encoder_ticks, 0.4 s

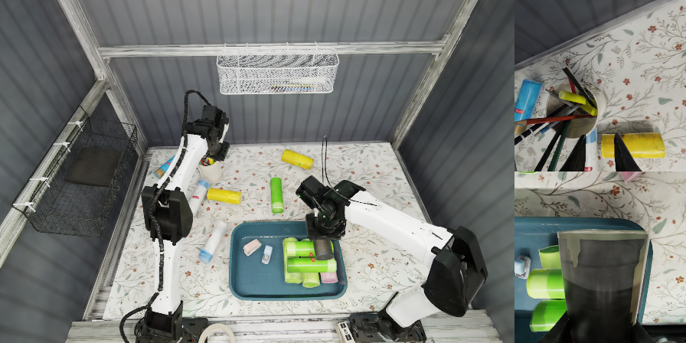R joints 39 89 72 -67 6 39, 234 -134 141, 12 -1 -99, -1 -100 1, 42. L joints -14 130 130 -60 -6 10, 548 199 182, 50 -1 -87, -31 -93 -18, 24. Camera -123 50 893, 63 0 -78, -2 -100 -2
2490,3064,2867,1280,2112,2491,42,1886,3532,3530,1362,1975,2161,24

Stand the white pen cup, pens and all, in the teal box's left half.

2585,3020,2803,1308,2123,2592,24,1897,3574,3560,1371,1985,2166,23
